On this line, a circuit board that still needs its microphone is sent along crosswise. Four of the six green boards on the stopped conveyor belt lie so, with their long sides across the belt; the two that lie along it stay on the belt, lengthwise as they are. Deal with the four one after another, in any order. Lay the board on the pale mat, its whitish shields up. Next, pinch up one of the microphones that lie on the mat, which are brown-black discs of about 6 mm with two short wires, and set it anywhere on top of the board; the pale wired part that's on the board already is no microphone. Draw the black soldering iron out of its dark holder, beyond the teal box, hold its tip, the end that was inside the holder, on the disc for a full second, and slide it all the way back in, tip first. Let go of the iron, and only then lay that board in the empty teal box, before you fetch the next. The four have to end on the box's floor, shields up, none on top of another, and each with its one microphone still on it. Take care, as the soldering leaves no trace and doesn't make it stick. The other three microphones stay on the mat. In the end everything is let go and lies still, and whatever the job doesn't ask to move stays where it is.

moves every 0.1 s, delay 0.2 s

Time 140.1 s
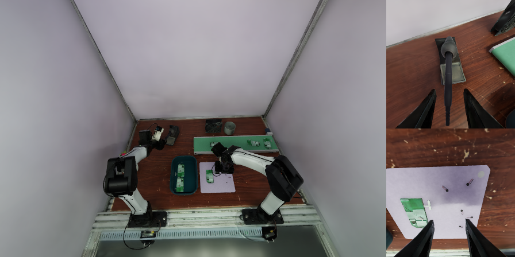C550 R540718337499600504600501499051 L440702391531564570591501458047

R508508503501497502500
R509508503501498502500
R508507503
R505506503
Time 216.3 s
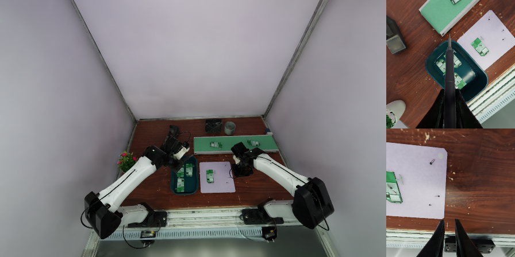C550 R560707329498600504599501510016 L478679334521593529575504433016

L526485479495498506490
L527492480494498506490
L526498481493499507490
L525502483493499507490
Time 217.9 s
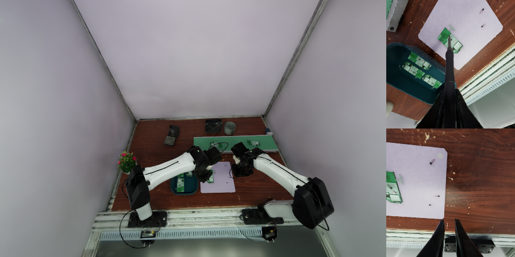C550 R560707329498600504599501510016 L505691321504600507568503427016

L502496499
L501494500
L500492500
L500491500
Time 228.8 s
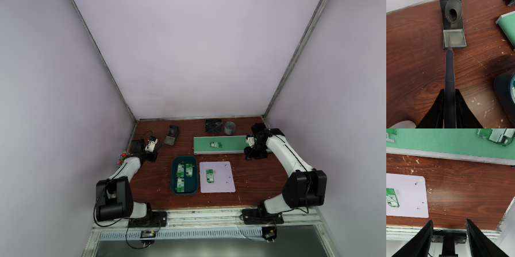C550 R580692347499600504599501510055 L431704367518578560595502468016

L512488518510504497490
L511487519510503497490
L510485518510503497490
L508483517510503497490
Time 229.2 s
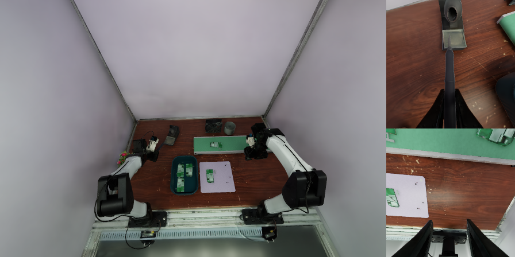C550 R580692347499600504599501510055 L432706369520578560594501467016

L506481516511503498490
L505479516511503498490
L505479515511503498490
L506480515511503498490
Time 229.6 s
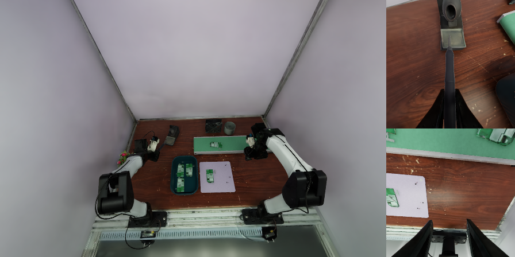C550 R580692347499600504599501510055 L433707369520578559594501467016

L506481514510503498490
L505483511509502498490
L504487507506502498490
L503491504504501499490
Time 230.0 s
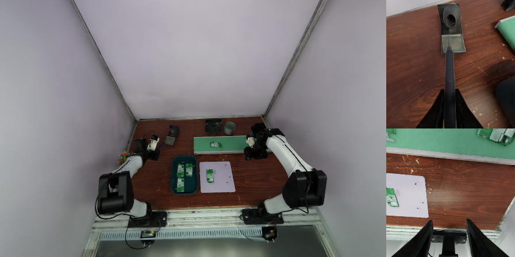C550 R580692347499600504599501510055 L433704372521574563594502466016

L501494501
L500495500
L500497499
hold
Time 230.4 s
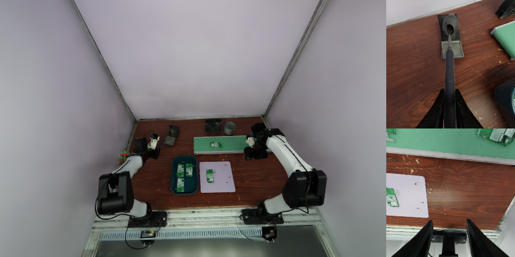C550 R580692347499600504599501510055 L434702373523572566594502465016

hold
L499502499
L499502499
L499502499
L499502499
L499502499
L499502499
L499502499
L501503504499501500490
L504504509
L503504509
L503507506
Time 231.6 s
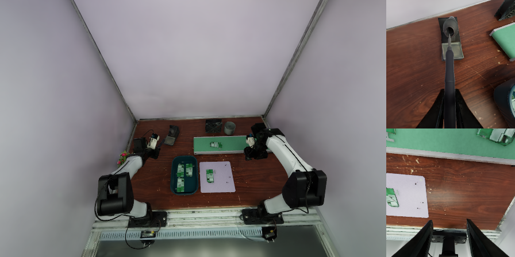C550 R580692347499600504599501510055 L434701374523571567594503465016

L501508502
L500507502
L500507502
L500507502
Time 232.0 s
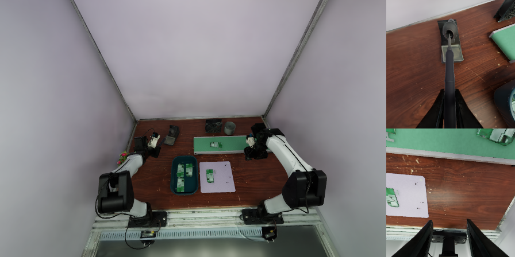C550 R580692347499600504599501510055 L435701375524571567593503464016

L502506506498501500490
L503503511
L505502518499502500490
L506503521
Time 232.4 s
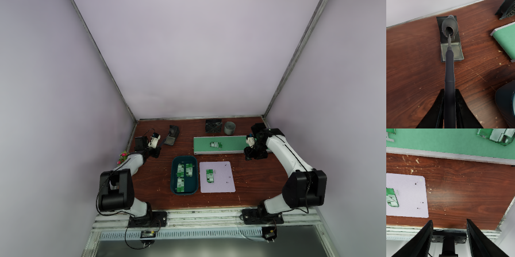C550 R580692347499600504599501510055 L435703377524572565593501464016

L507506523498503500490
L508507523498503500490
L507508522498502500490
L508508519498502500490
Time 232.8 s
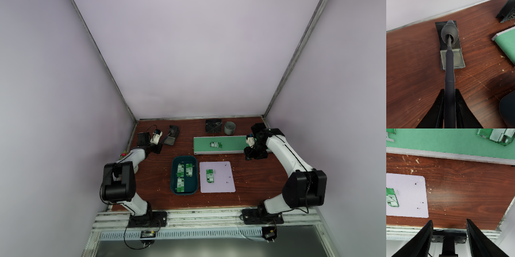C550 R580692347499600504599501510055 L437704385526572564592501461016

L505506511
L504506509498501500490
L503506508
L503506509498501500490
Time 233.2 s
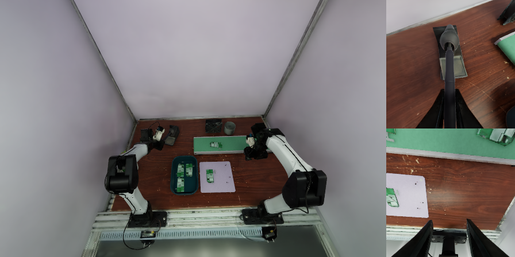C550 R580692347499600504599501510055 L439705391527573563591501459016

L503506508
L503505506
L503505506499501500490
L503505506
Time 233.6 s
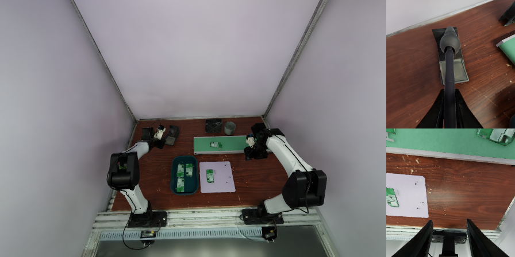C550 R580692347499600504599501510055 L440706394528573563591501458016

L503505507
L502504505
L501503502
L500503500
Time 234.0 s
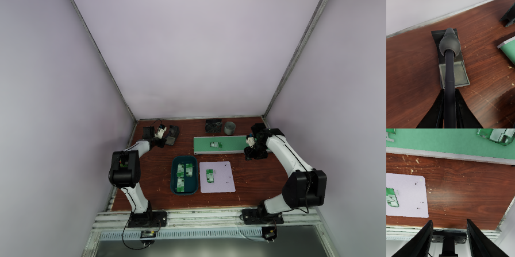C550 R580692347499600504599501510055 L441707396528573562591501458016

L499503499
L499503499
L499503499
L499503499
L499502499
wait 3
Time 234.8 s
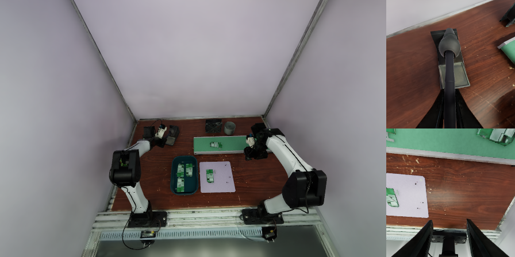C550 R580692347499600504599501510055 L441708397529573562591501458016

L500501499499500500535
L500501499499500500535
L500501499499500500526
L500505497
L500506496
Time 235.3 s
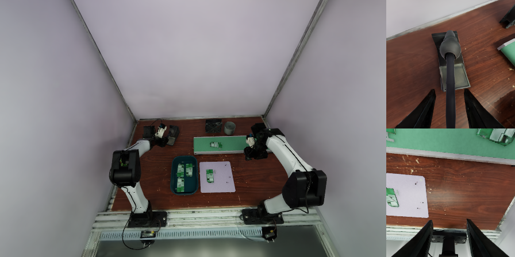C550 R580692347499600504599501510055 L441706397529572563591501458049

L500506496
L498496491
L495486486
L499470474497500501500
L503453465497499501500
L515457463495497501500
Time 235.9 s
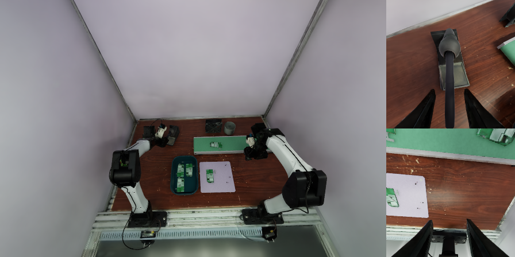C550 R580692347499600504599501510055 L441706395529574561591500458049

L526475463492496502500
L534497464487495502500
L534507465485493503500
L530504467486491503500
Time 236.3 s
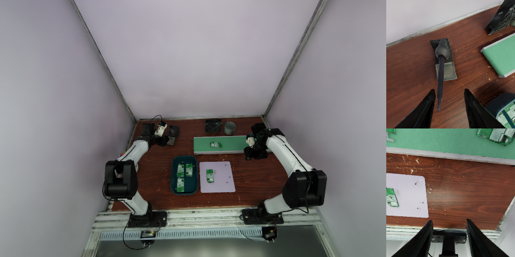C550 R580692347499600504599501510055 L450693387528576559590499457049

L528498470489490503500
L528494472491489503500
L527491475492489503500
L527490476492489503500
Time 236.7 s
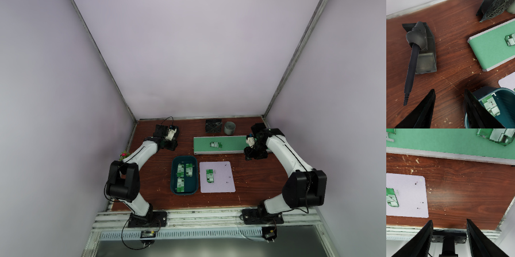C550 R580692347499600504599501510055 L463697378525584548592495461049

L527491476492489503500
L527494475491489504500
L526499474490489505500
L526504474488489505500
